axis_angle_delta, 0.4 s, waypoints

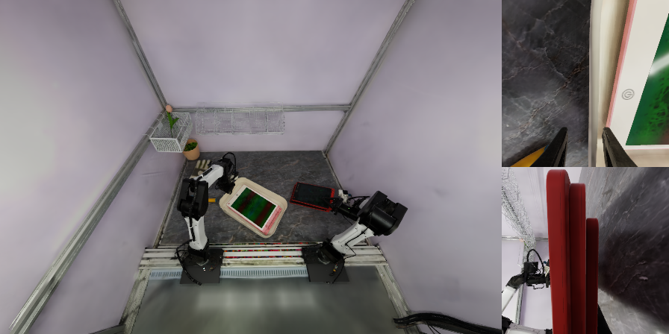R 276 -376 83, 69 68 -26, -9 -27 -96, 15. L 351 202 58, -2 -7 -100, -55 -83 7, 30. Camera -110 62 879, 63 -1 -78, -1 -100 0

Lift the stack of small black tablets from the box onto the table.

right position: 0.0 0.9 -1.3; rotation: 0.89 0.27 -0.36 4.5; gripper: 0.0
left position: 0.0 0.0 0.0; rotation: 0.63 -0.52 0.58 0.1; gripper: 3.0
